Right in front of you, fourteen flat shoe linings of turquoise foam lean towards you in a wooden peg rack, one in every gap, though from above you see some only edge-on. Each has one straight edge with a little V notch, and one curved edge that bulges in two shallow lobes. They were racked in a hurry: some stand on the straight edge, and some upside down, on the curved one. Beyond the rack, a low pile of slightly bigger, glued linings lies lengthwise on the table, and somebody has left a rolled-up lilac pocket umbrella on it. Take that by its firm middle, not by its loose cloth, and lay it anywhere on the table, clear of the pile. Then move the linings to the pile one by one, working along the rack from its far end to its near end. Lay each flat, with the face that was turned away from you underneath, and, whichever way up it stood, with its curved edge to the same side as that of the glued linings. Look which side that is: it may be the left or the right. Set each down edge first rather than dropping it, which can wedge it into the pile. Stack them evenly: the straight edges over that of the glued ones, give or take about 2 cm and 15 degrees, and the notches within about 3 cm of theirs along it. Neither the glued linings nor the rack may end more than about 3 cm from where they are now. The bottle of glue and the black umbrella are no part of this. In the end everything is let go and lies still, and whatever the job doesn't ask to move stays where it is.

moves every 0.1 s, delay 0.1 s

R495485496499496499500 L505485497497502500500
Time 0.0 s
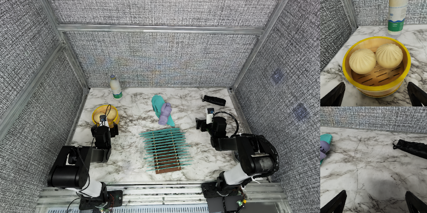C553 R574704387486542590599499515092 L422702373473534590596513524093

R491471492498492499500 L510470494494504499500
R483457493497481497460 L527455495490507498500
R476452497496471496460 L544450500485511498500
R473473501490462494460 L561480505478512497500
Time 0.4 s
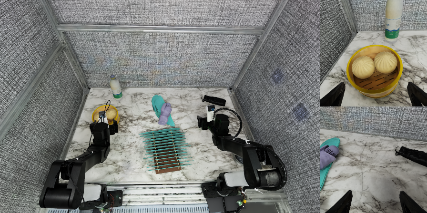C553 R571690387476540589596497527053 L429685374479533592598512518093

R472497500486458492472 L567511505471511498500
R470514499483454492482 L568533506469509499500
R468522497483452493495 L567535508471507500500
R470518497485452494500 L565524511475506500500
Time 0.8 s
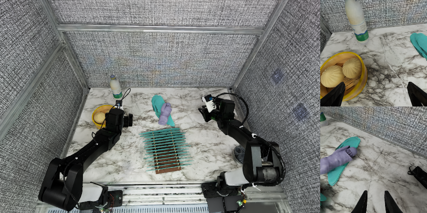C553 R565687393450552569578493562027 L454686380495555584599512498093

R471513495487453495500 L565514514479505500500
R476510491489459497500 L565511515480505499500
R480510486489465498500 L566512514480506499500
R486510480490476500500 L566515512478507499500
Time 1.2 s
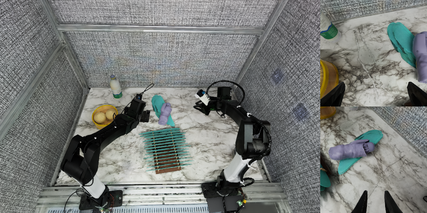C553 R558688399433561542548492588026 L478688389504568573599509486093

R490507479491485502500 L568516510477508500500
R493505479492492503500 L566516508477509500500
R494502485494495504500 L564517505477509500500
R495500490495496504500 L550518499479508501500
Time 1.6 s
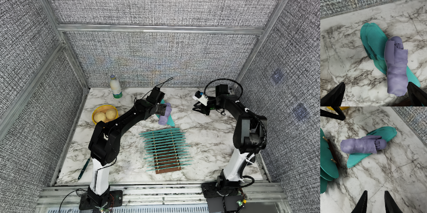C553 R557690396430564532538495592026 L503689398513578561597503475093

R495499491496497504500 L538518494481506502500
R496499494496498504500 L517517487484504503500
R497501496497499503500 L504514485488502503500
R499501499 L496513484490500503500
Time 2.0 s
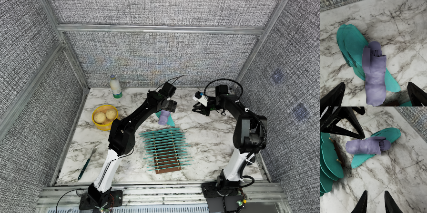C553 R556690394427562529536499593026 L514692400517584552595500469093

L496509488493500503500
L497506491495499502500
L499505493496499501500
L500504496
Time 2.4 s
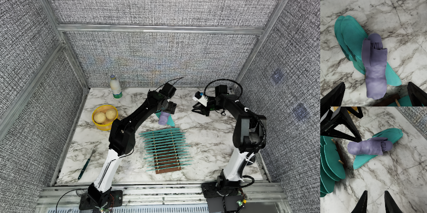C553 R556690393427562528536500593026 L512693397515586548595500470093

L501503497
L501502498
L501502499
hold
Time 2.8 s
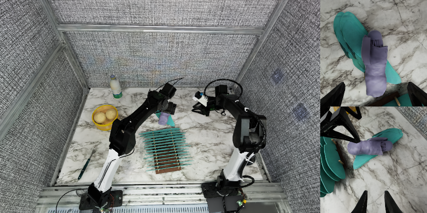C553 R556690393427562528536500593026 L512694397515587547595500470093

hold
hold
hold
hold
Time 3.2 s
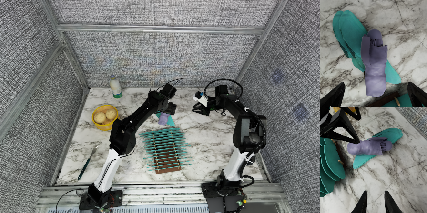C553 R556690394427562528536500593026 L513694397515587546595500470093

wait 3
L502512506
L504526511
L506543517502500500500
L506555519
L503556514
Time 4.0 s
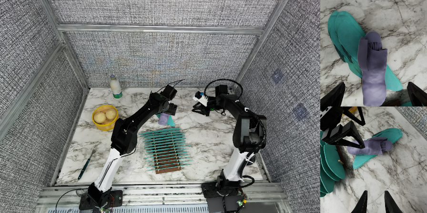C553 R556690394427562528536500593026 L515703400515587547595500470093

L501549510
L499534506502500499495
L500522506503500498495
L500511506503500498490
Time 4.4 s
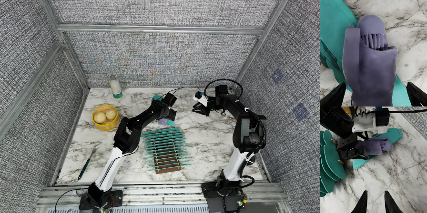C553 R556690394427562528536500593026 L516717401515587546595500470088

L499507505502500499490
L498505503501500500490
L497506501500500501490
L496506501500500501490
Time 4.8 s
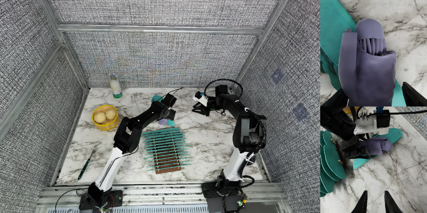C553 R556690394427562528536500593026 L516717402516586548595499470073

L496506500500500501490
L497506500500500501490
L498505499499500501490
L499503499499501500490
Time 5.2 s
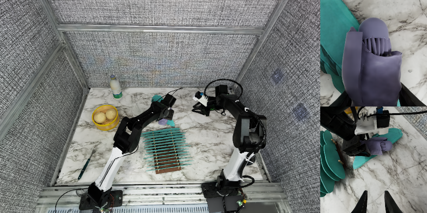C553 R556690394427562528536500593026 L515718402514586549596500471059

L500502499499501500490
L500502499499501500490
L501502498499501500490
L501502498499501500490
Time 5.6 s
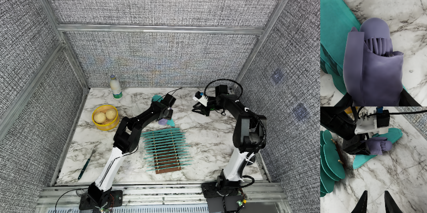C553 R556690394427562528536500593026 L515718402515586549596500471053

L501502498499501500495
L500502499499500500495
L501487500502500498495
L503471502504500496505
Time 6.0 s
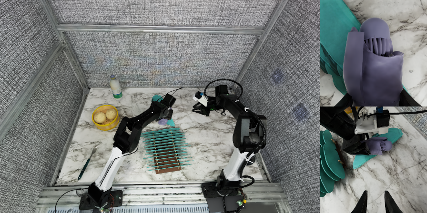C553 R556690394427562528536500593026 L515718402515586549596500471053

L503453503507500494500
L504435504510500492500
L504435504510500493500
L504437506510500493500
L504438510512499493500
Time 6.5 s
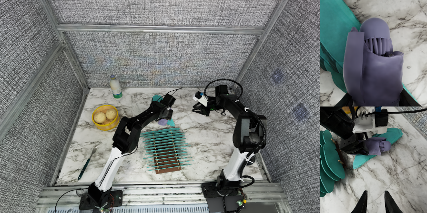C553 R556690394427562528536500593026 L515717400516587546595499470053

L504438512513499493500
L504438512513499493500
L504437513513498493500
L505439513513498493500
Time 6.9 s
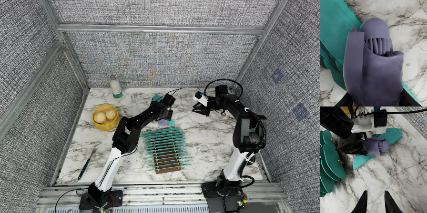C553 R556690394427562528536500593026 L515716400517587546595498469053

L505446513512498494500
L503457512510498495500
L502471511508498497500
L502485508505499498500
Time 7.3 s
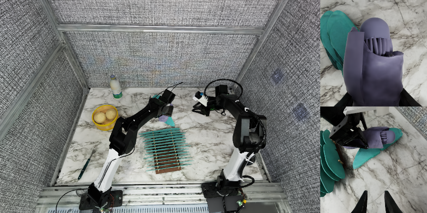C553 R556690394427562528536500593026 L516703402520582553595496470053

L501495505503499499500
L501500503
hold
hold
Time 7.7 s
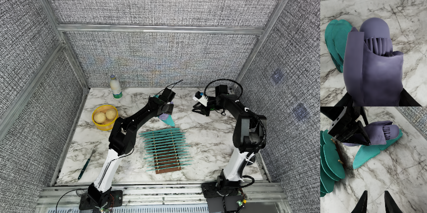C553 R556690394427562528536500593026 L516702403520581555595496470053

hold
hold
hold
L500502500
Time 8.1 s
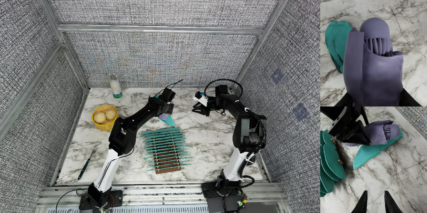C553 R556690394427562528536500593026 L516702404521580556595496470053

L484502494499498501500
L468503489498496501500
L446504480497494502500
L428501479496491502500
L420497480498490501500
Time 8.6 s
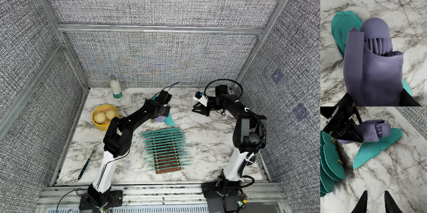C553 R556690394427562528536500593026 L504703397516583554597498475053

L420497480498490501500
L424500477498491501500
L427505475497492502500
L430513473495493502500
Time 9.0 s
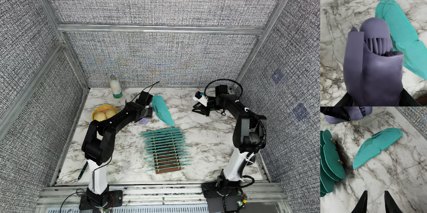C553 R556690394427562528536500593026 L477700392508583556599499489053

L432518473494494502500
L451534478494497501500
L470547482495500500500
L491554487495503499500
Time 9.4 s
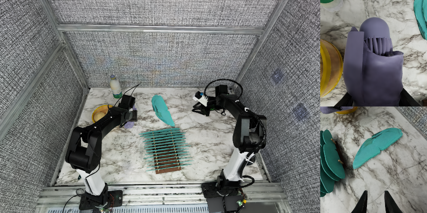C553 R556690394427562528536500593026 L456704387499584555600501500053

L502554490496504499500
L506547495497504499500
L505546497496503499500
L504539493495503499527
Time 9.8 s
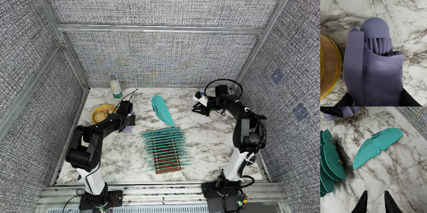C553 R556690394427562528536500593026 L455712386501583556600500499053

L503533491494503500527
L502530488493503500517
L500536479488503501500
L499540474485503502500
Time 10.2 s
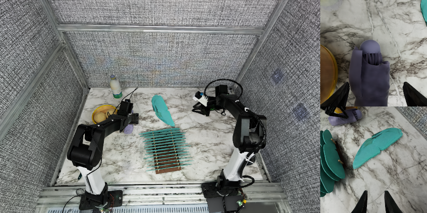C553 R556690394427562528536500593026 L457710391503577563600498498080

L498542472484503502500
L498525472484503503500
L497505474485502502500
L503471480489506502495
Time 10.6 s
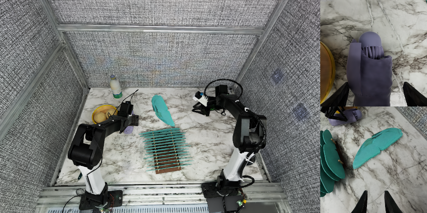C553 R556690394427562528536500593026 L456715386502583556600500497080

L509441487494510501495
L524440487497522501490
L535456479497533502490
L543485469493541504490
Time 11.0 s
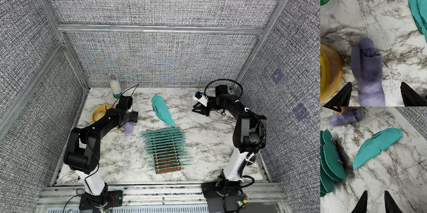C553 R556690394427562528536500593026 L461698386510582556598501482068

L545501465490545506490
L546499468492547505490
L548495472494547504490
L548498473494548503490
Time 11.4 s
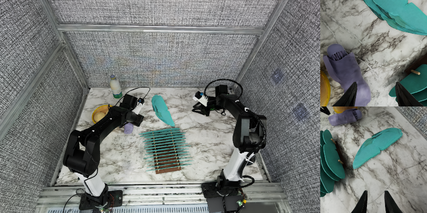C553 R556690394427562528536500593026 L475696379527586543581504442053

L547503470493548504490
L546505468492548504490
L546504467492548504490
L554507470493543503490
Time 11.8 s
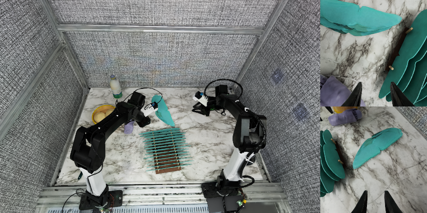C553 R556690394427562528536500593026 L490695374539588526546506411038

L560513472492538503493
L554518477492526502500
L544520482492515502500
L521515486493506501500
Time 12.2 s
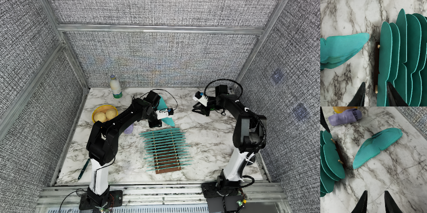C553 R556690394427562528536500593026 L509699369542590511516505401031

L509507490494502500500
L501503494495500500500
L500502495495500500500
L500502494495500500500
L500502494495500500500
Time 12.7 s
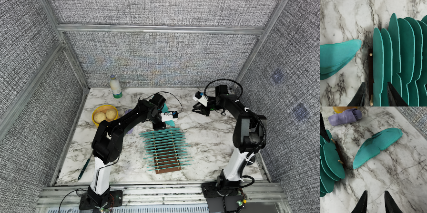C553 R556690394427562528536500593026 L511700368542590510514504401031

L500503494495500500500
L499504495496500500500
L499503497
hold
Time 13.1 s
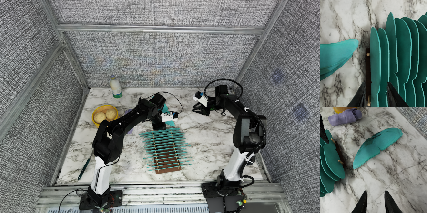C553 R556690394427562528536500593026 L511701367542591506513501401031

hold
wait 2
L499503503
L500505504500499501500
L500506504
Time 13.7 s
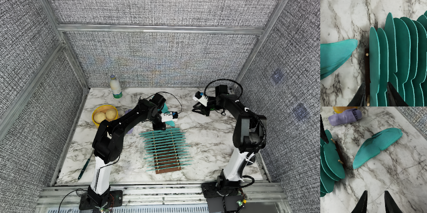C553 R556690394427562528536500593026 L511701367542591505513500401031

L501504504
L501500504
L501498504
L501498504
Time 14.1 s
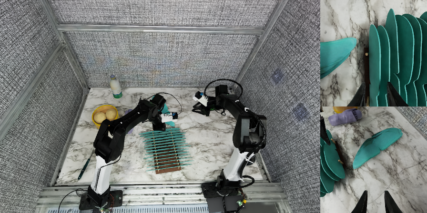C553 R556690394427562528536500593026 L511703367541591505513499401031

L500498503
L500498503
L500498503
L501498503
L500498503
L500499503
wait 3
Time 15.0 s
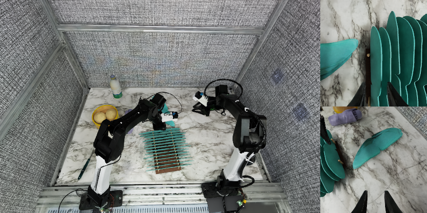C553 R556690394427562528536500593026 L511702368542591506514500401031

L499505501
L499510500
L499519500
L498529499
L497530499
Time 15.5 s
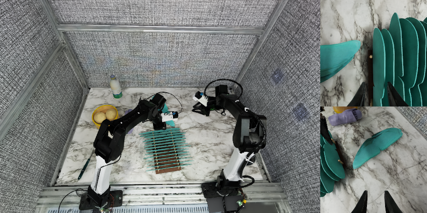C553 R556690394427562528536500593026 L512705369543590507514502401031

L497527500
L498518500499499501469
L498512498499500500469
L498506496499500501489
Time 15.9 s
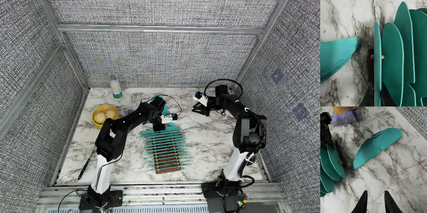C553 R556690394427562528536500593026 L512709370542590508514502401002

L497503494
L497492495
L497480495
L497463497
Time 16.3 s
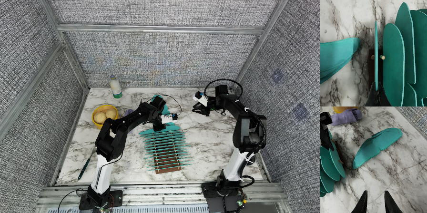C553 R556690394427562528536500593026 L512708370542591507515501401002

L497451497
L496448500
L494449504
L492470499497501502499
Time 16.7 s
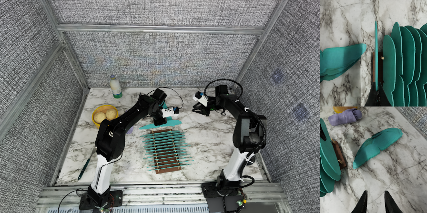C553 R556690394427562528536500593026 L513690373544589511515505401002

L491495492494501504499
L491514486492502505500
L494516487493502505499
L497511491496502503499
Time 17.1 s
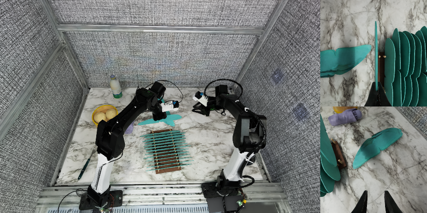C553 R556690394427562528536500593026 L512686374543590510517503401002

L497508492497502502499
L498508493497502502500
L499506494498502501499
L500502497
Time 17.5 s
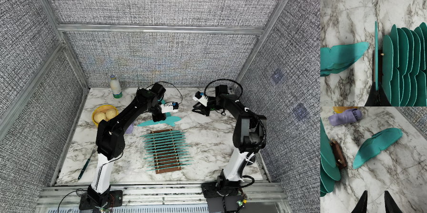C553 R556690394427562528536500593026 L511688372541591507516500401002

L501501498
hold
L502499499
L502499500
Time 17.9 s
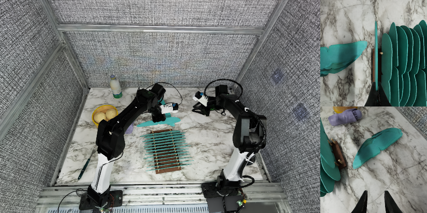C553 R556690394427562528536500593026 L510689372541591506515500401002

L501498500
L501498501
L502498500
L502498500
L502498500
L501498501
L501498501
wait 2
L500499509497492499499
L499499517494484498499
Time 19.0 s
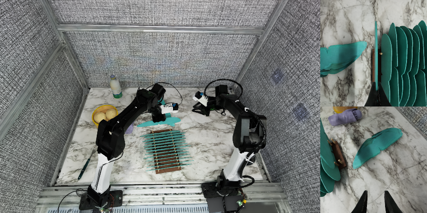C553 R556690394427562528536500593026 L511689372542591506515500401002

L499500530488471496499
L495503539483461494499
L493506542478454491500
L492508540474451488500
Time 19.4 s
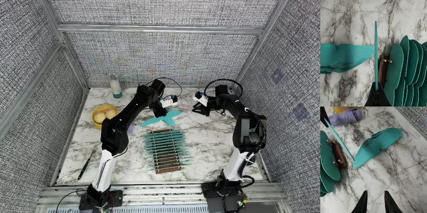C553 R556690394427562528536500593026 L512688384545588511543489410002

L494508537473451483500
L496509535474451479500
L498510535477451475500
L501509539480451472500
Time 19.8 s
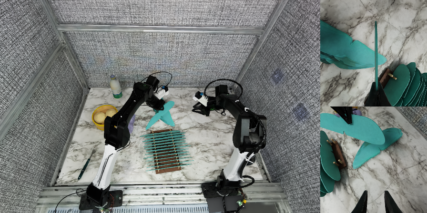C553 R556690394427562528536500593026 L509694395554583513574460445002

L503501543487451469500
L505482550496450465500
L507474553504451462499
L509477555509451461499
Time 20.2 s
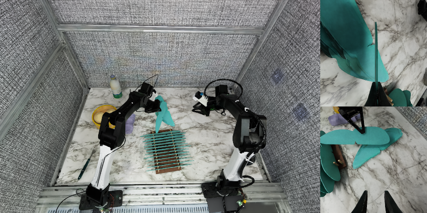C553 R556690394427562528536500593026 L506705402563573527577436494002

L508478554512455463499
L505474554514456465499
L505475545515468474499
L504484534514479482499
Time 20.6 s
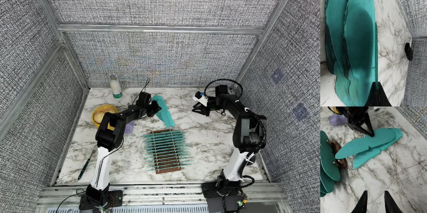C553 R556690394427562528536500593026 L507709412564554555554418518002

L502498523510488490500
L499516515506492495500
L498521509503494498500
L498519507503495499500
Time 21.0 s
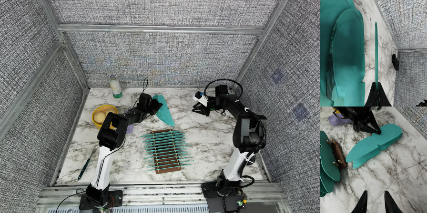C553 R556690394427562528536500593026 L509711416565545562546412515002

L498511507503495499500
L498505507504495499500
L498503507503495500500
L497504506502496500499
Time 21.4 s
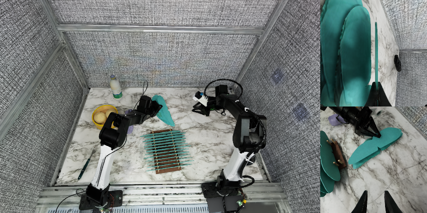C553 R556690394427562528536500593026 L509713416564543563545412515002

L498504505502496500499
L498504505502496500499
L498504505502496500499
L498505505501496500499
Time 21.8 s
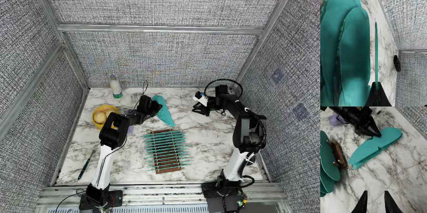C553 R556690394427562528536500593026 L508712417564543564545412514002

L498505504501496501499
L499504502
hold
hold
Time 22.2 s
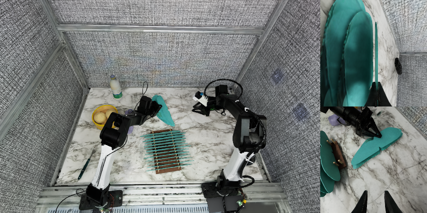C553 R556690394427562528536500593026 L508714418562543566545412515002

hold
hold
hold
hold
L500495500500501499525
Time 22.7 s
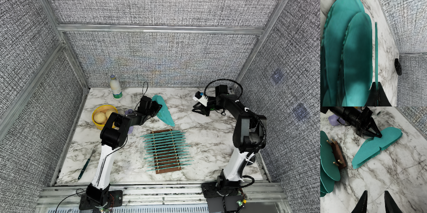C553 R556690394427562528536500593026 L508714418561542566545412515002

L500490501501501499525
L493484498501500499517
L485477497502498499500
L472469492502496499500
